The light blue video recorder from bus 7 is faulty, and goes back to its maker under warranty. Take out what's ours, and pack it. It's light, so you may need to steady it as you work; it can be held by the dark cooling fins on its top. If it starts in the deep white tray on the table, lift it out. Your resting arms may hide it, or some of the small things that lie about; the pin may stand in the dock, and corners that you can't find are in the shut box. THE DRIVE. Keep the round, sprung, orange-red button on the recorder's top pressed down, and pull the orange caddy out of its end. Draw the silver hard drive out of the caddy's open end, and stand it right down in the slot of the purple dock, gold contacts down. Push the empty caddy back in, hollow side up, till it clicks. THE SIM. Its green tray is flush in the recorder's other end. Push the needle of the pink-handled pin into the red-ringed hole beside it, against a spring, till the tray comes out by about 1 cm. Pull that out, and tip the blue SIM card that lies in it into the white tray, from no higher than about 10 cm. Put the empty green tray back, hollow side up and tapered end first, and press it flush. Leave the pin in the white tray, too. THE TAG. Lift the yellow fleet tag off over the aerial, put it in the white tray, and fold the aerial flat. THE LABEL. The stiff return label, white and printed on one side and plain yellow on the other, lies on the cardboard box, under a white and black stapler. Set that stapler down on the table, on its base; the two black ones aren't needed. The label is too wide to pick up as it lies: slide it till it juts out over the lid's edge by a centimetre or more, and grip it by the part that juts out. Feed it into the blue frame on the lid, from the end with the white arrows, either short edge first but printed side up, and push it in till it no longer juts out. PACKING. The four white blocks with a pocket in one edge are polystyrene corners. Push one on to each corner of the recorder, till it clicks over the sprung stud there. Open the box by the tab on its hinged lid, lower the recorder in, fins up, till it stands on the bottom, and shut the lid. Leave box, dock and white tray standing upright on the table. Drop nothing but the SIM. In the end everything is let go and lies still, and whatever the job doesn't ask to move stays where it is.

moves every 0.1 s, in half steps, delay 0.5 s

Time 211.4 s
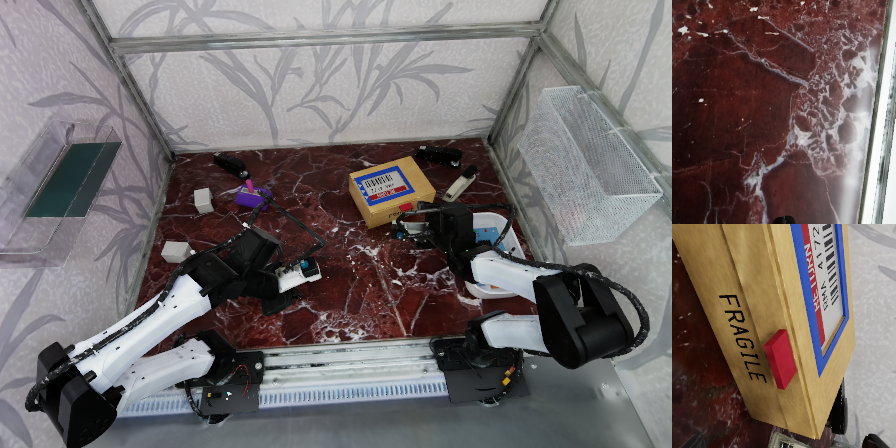C555 R552694389473545585497411546070 L475687329556582514525500403000

R489458518518496505500
R491460516516498507500
R491464514514498507500
R493468514512498505500
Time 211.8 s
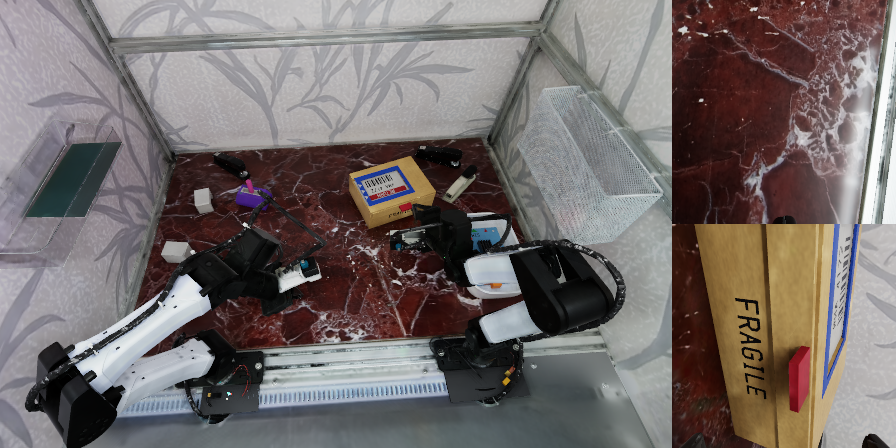C555 R551699391470542586485409539070 L475687329556582514525500403000

R493474512510500504500
R496480510508500504500
R498488504
hold
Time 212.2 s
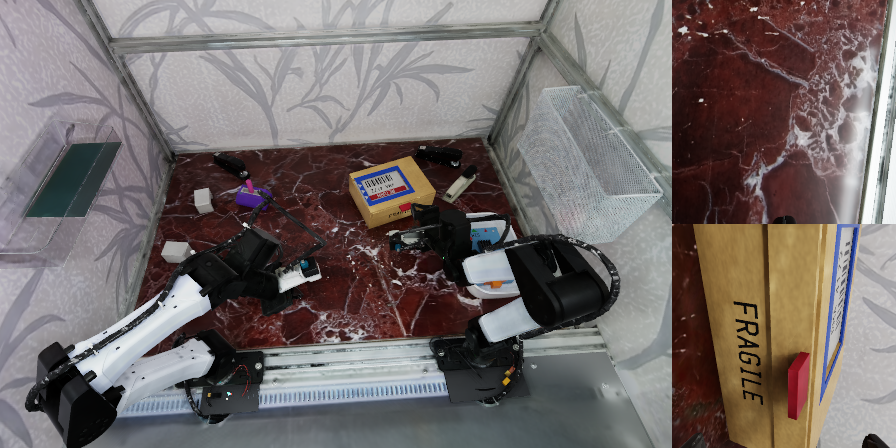C555 R550697392469539587485408536070 L475687329556582514525500403000

hold
hold
hold
R491510514
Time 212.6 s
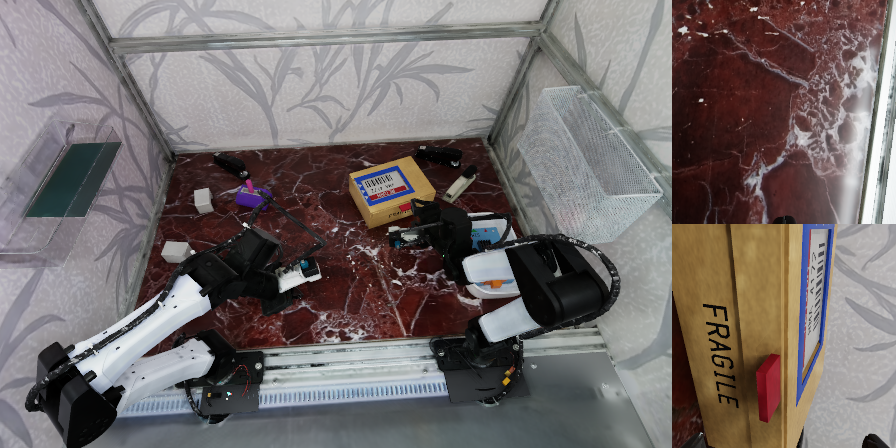C555 R550693393468534588486406531070 L475687329556582514525500403000

R483516529
R480518541
R480510541
R482498537
R484496533
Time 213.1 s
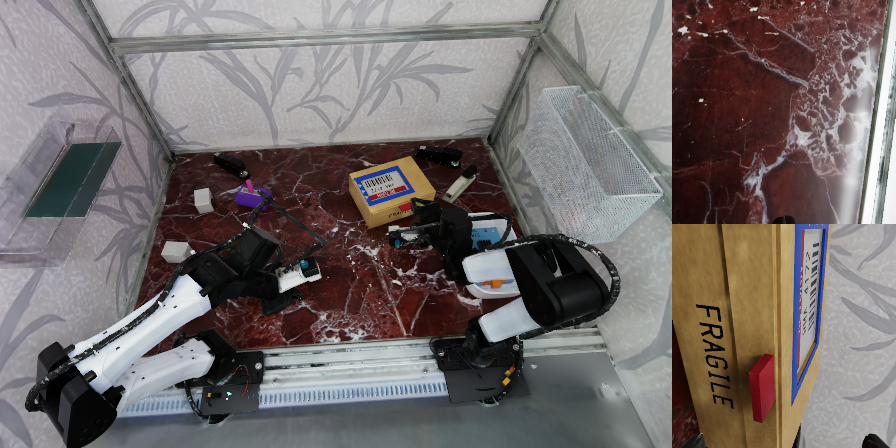C555 R550693394468534589487406531070 L475687329556582514525500403000

R489506523496502498500
R493520514490502496500
R498510504488502495500
R500502496486502493500
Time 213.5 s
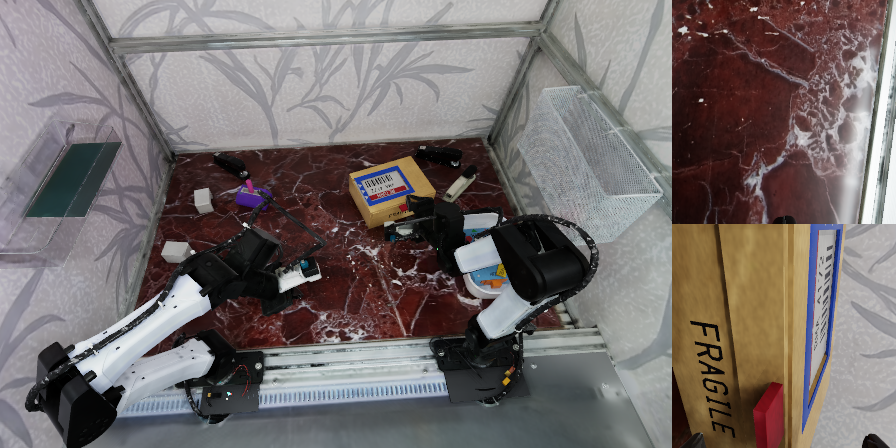C555 R547696400467535588487406532070 L475687329556582514525500403000

R502492490484502493500
R503476488486502493500
R500466492488502493500
R500464496486502493500
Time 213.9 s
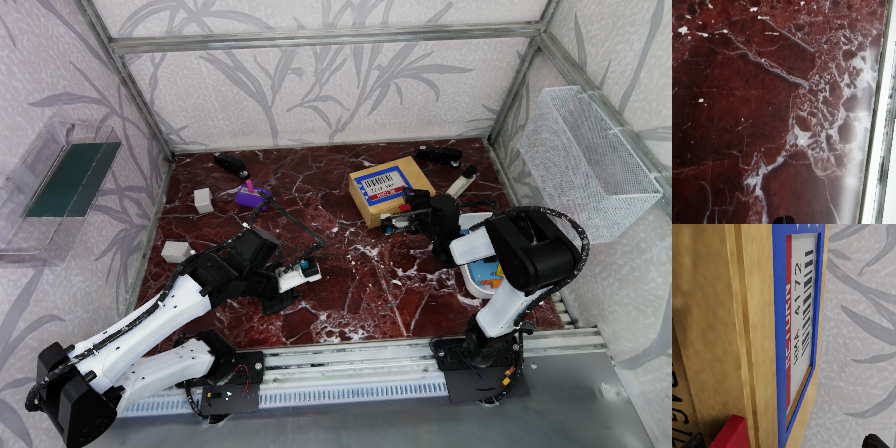C555 R545695405467534588488406531070 L475687329556582514525500403000

R498456502488502493500
R498448506490502494500
R496442510490502496500
R493442512490502496500
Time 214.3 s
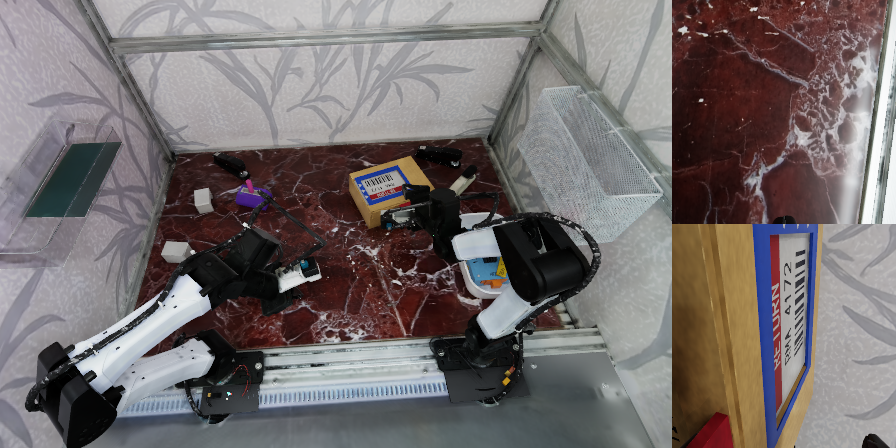C555 R545690405467537587487407535070 L475687329556582514525500403000

R493444516490502494500
R491444520490502494500
R491448524490502494500
R489454525490502494500
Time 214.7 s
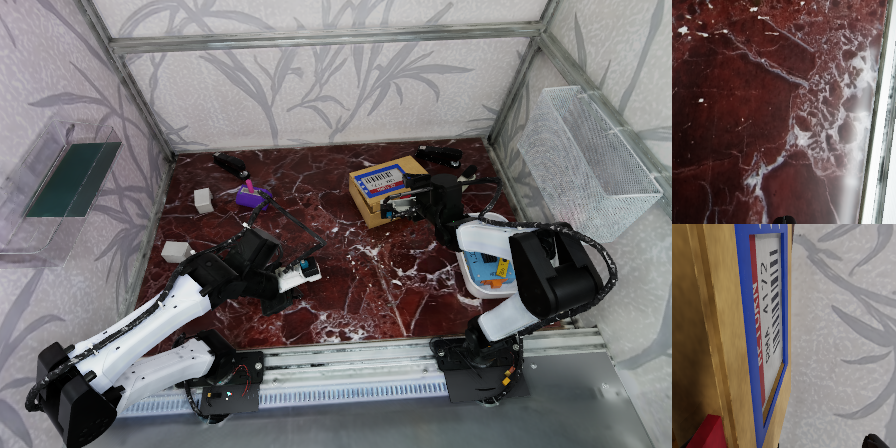C555 R544681407468540586486408537070 L475687329556582514525500403000

R487468529488502493500
R486478531488502493500
R486484531488502493500
R486486531488502493500
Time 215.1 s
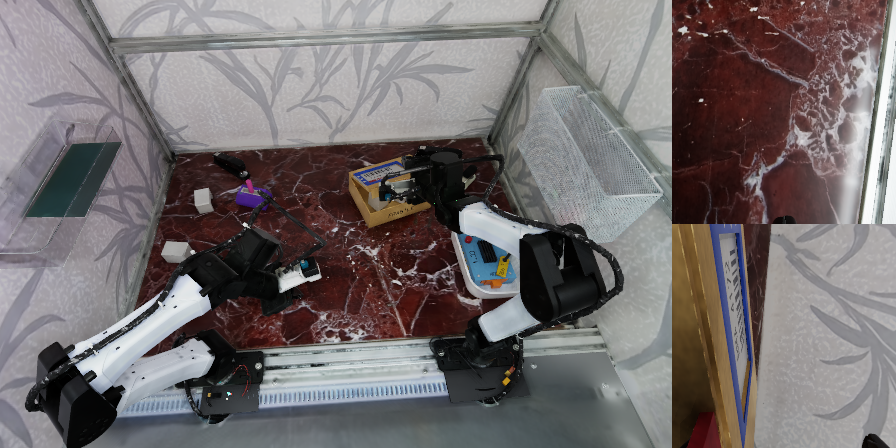C555 R542669412468540586486408537070 L475687329556582514525500403000

R486490533488502493500
R486492533488502493500
R484494533488502493500
R486498531488502493500
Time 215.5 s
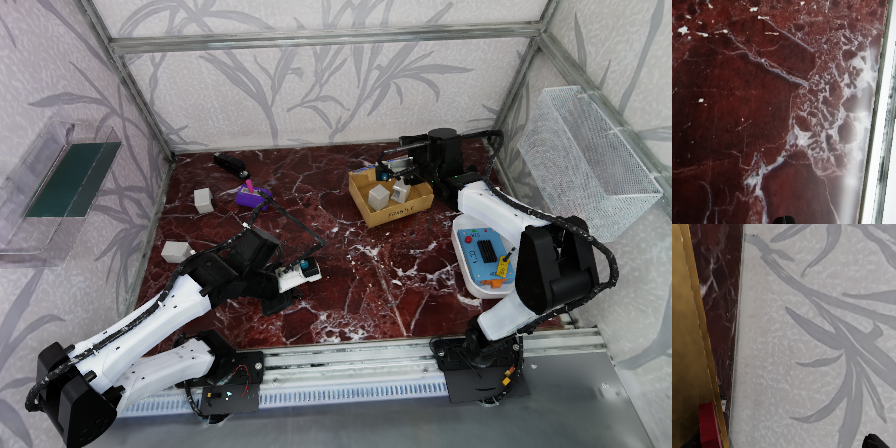C555 R540660419468541586486409538070 L475687329556582514525500403000

R486500531488502493500
R487502529488502493500
R487506529488502493500
R487508529488502493500
